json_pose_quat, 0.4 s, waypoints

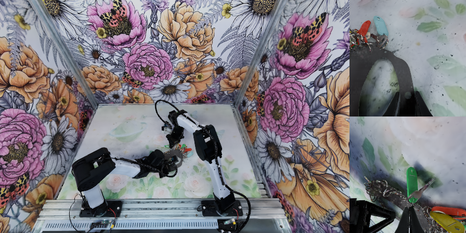R 330 -48 50, -29 31 -91, 59 -68 -42, 2. L 209 -57 14, 24 -70 -67, -96 -27 -6, 19. Camera -135 -71 885, 65 0 -76, -1 -100 0
{"right": {"position": [0.330, -0.048, 0.050], "rotation": [0.200, -0.914, -0.343, 0.086], "gripper": 0.002}, "left": {"position": [0.209, -0.057, 0.014], "rotation": [0.224, 0.720, -0.563, 0.339], "gripper": 0.019}}

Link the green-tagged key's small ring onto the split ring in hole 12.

{"right": {"position": [0.330, -0.047, 0.052], "rotation": [0.204, -0.914, -0.342, 0.080], "gripper": 0.022}, "left": {"position": [0.208, -0.055, 0.012], "rotation": [0.224, 0.720, -0.567, 0.331], "gripper": 0.036}}
